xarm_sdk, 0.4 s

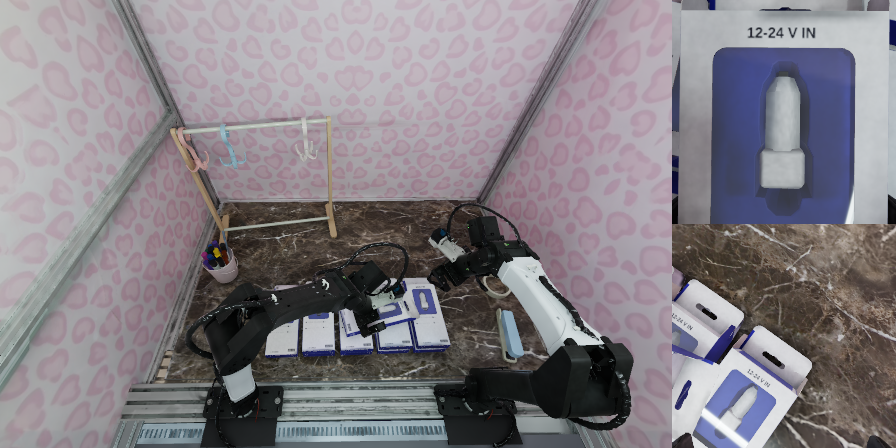R 294 -250 169, 36 27 -89, 59 -81 -1, 97. L 207 -47 81, 11 -42 -90, -97 -24 0, 98. Camera -119 65 876, 64 -1 -77, -1 -100 0
right.set_servo_cartesian([293.7, -249.8, 168.7, -179.3, -26.9, 35.7])
right.set_gripper_position(838)
left.set_servo_cartesian([207.3, -46.6, 81.1, -179.8, -26.0, -76.0])
left.set_gripper_position(846)

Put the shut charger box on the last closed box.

right.set_gripper_position(850)
left.set_servo_cartesian([206.7, -43.6, 79.1, -180.1, -25.2, -75.9])
left.set_gripper_position(849)
